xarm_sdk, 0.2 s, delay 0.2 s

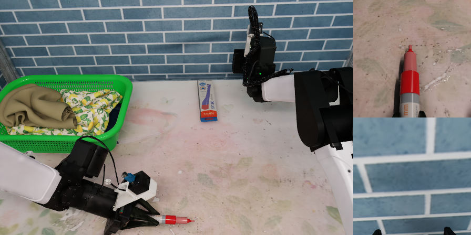R 722 -271 116, 99 -6 -13, -7 -100 -3, 53. L 235 29 14, -12 -85 -51, -99 11 5, 16. Camera -65 -24 571, 74 -2 -67, -6 -100 -4
right.set_servo_cartesian([721.9, -271.3, 116.2, -165.7, -82.1, -18.1])
right.set_gripper_position(480)
left.set_servo_cartesian([234.7, 29.5, 13.7, 174.6, -59.2, -91.8])
left.set_gripper_position(149)

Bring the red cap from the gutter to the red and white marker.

right.set_servo_cartesian([722.1, -269.4, 105.4, -170.5, -81.0, -13.2])
right.set_gripper_position(366)
left.set_servo_cartesian([238.1, 21.8, 18.9, 179.9, -59.8, -97.6])
left.set_gripper_position(0)
